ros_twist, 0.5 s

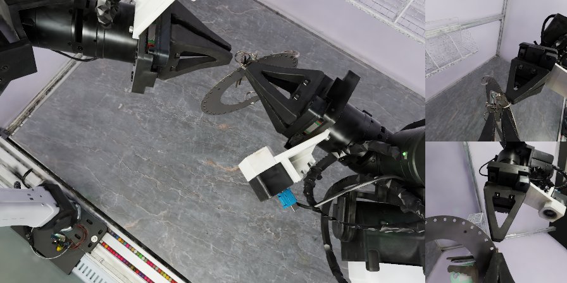R 335 65 449, -3 99 11, 14 -11 98, 2. L 328 114 457, 54 -78 -32, -79 -60 12, 7. Camera 169 7 769, 22 16 -96, 58 -81 0

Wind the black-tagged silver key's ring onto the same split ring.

right_twist: {linear: {x: 0.000, y: 0.000, z: 0.000}, angular: {x: 0.00, y: 0.00, z: 0.00}}
right_gripper: {position: 0.000}
left_twist: {linear: {x: -0.001, y: 0.000, z: 0.000}, angular: {x: 0.00, y: -0.01, z: 0.01}}
left_gripper: {position: 0.006}
